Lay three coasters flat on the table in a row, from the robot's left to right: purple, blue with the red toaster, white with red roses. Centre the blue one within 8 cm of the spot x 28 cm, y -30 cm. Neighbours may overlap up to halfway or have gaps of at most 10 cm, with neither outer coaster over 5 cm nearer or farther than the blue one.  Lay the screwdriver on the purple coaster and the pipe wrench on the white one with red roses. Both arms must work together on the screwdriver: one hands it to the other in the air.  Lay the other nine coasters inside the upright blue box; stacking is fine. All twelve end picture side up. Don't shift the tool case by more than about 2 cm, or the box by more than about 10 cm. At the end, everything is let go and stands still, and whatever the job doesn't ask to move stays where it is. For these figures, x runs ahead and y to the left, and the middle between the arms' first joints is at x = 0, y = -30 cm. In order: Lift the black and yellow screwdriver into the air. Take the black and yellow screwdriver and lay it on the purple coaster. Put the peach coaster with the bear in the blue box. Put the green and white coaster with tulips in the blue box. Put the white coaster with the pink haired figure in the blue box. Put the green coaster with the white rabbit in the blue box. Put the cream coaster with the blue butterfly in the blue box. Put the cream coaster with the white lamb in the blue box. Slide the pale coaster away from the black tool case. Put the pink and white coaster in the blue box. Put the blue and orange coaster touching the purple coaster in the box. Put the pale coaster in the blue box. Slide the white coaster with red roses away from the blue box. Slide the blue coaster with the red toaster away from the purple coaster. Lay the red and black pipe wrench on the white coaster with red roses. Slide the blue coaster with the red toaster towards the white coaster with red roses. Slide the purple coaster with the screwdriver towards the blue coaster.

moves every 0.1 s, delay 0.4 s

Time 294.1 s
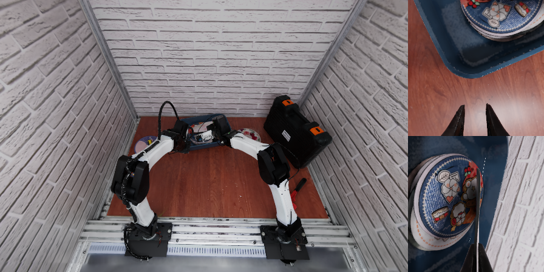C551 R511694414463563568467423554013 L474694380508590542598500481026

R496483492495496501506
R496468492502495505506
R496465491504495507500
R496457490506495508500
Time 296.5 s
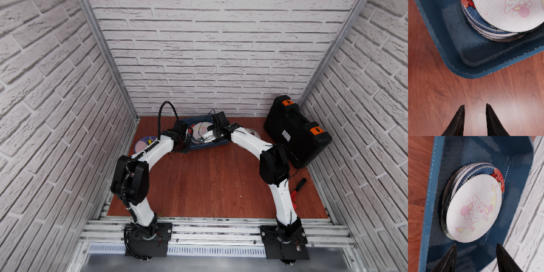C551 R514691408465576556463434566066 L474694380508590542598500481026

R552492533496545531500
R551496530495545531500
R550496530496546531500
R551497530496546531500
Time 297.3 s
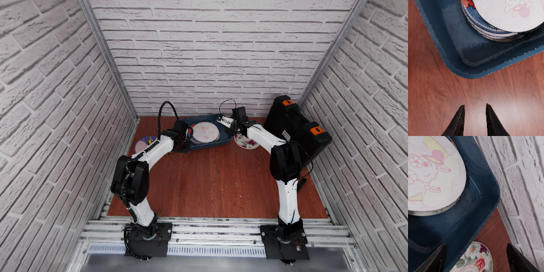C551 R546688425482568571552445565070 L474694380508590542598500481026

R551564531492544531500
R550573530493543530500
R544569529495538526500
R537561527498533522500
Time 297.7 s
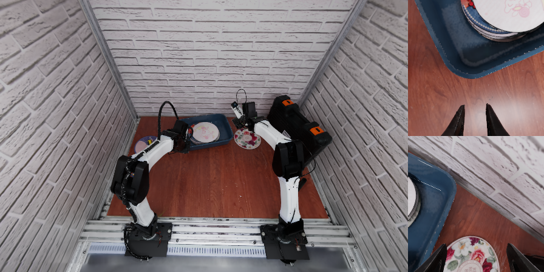C551 R562686436494564577588467534070 L474694380508590542598500481026

R522543520501522514500
R510531514502513508500
R502522509502507503500
R500520508502505501500
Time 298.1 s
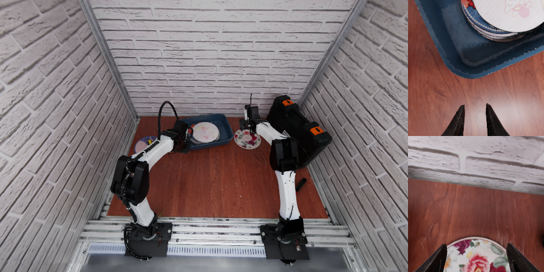C551 R578707443505571570600492500070 L474694380508590542598500481026

R499522506501504500500
R499524504500503500500
R500524503
R500525503
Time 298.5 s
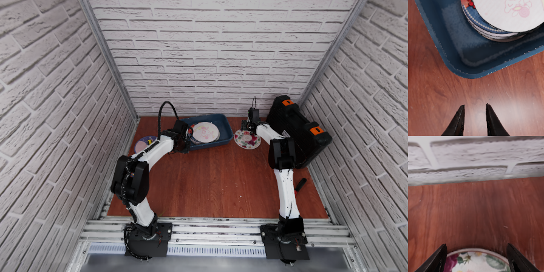C551 R580713445507571570600499491070 L474694380508590542598500481026

R499527501
R500531500498503499500
R500529499498503499500
R500528498497503499500
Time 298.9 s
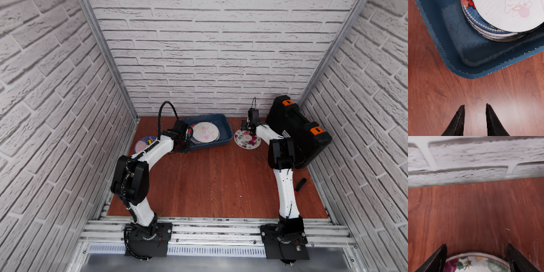C551 R580714446507570571600499491070 L474694380508590542598500481026

R500526498497503499500
R500525498498503499500
R500525498497503499500
R500525498497503499500
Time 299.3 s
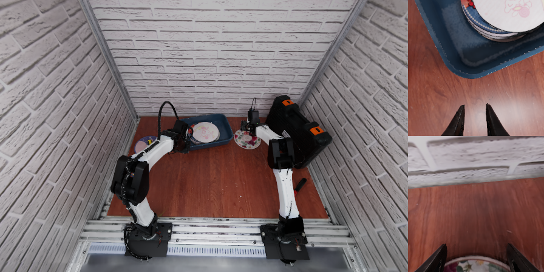C551 R580715447507569572600500491070 L474694380508590542598500481026

R501522498497502499500
R501511499
R501508498
R501508498
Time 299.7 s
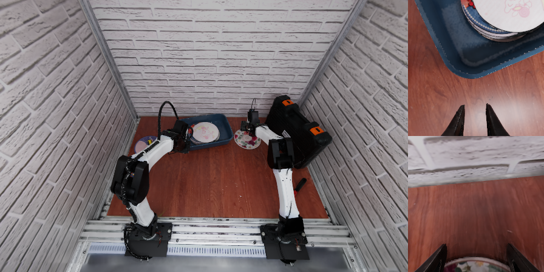C551 R581719447508570571599499489070 L474694380508590542598500481026

R500508497
R500508497
R500508496
R500508496
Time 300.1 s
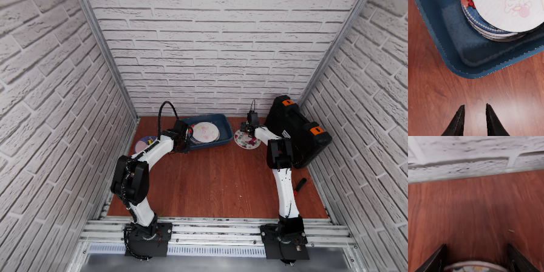C551 R581719447509569572599500488070 L474694380508590542598500481026

R500507495
R500507495
R497518486493499500500 L489501504502497499500
R495529476488498500500 L478501507504495499500
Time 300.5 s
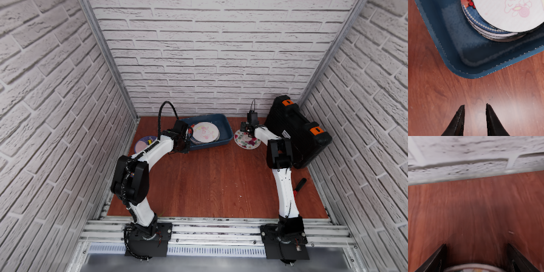C551 R581719448509569572599500488070 L474694380508590542598500481026

R494527471489498500500 L453505510505489499500
R494525467490498500500 L434504513508485500500
R494525459488498499500 L422504514509482500500
R493525455487498499500 L419505514510482501500
R493526450485498499500 L420506514510483501500
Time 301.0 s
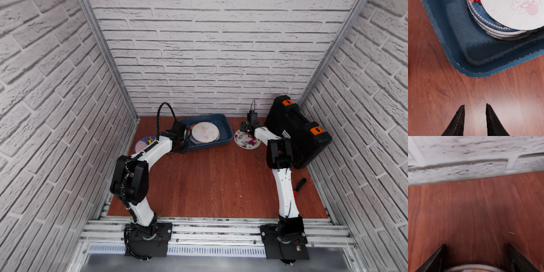C551 R581719448509568573599501487070 L468697381506591542599500487026

R492526447483498499500 L420506514510483502500
R492525444482497500500 L419506514509483502500
R492525441481497500500 L419509514508483502500
R493524439480497500500 L419515512506484502500
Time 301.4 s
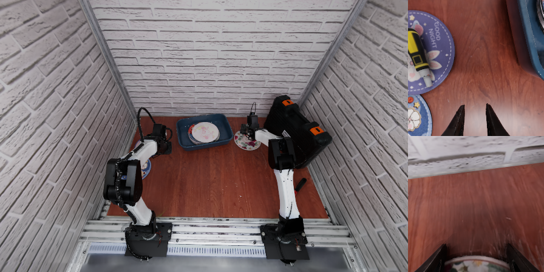C551 R581719441510568573599501487070 L440702382495589546599501511026

R492524439480498500500 L418517512506484502500
R492523438480498500500 L427516514506486502500
R492523437480498500500 L434513518508487503500
R493522436480498500500 L458512517507493503500
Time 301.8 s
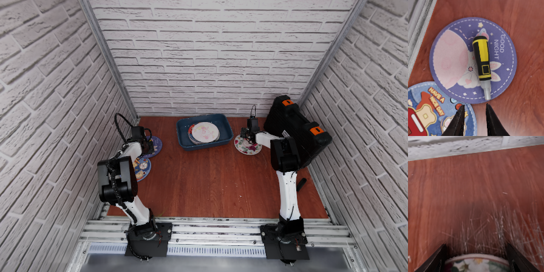C551 R580719431509572569599500486070 L412705383482586548594501534026

R494522435480498500500 L477513514505497502500
R494521435480498500500 L490511512504500501500
R494520435480498500500 L495511510503501501500
R494519436481498500500 L498511509
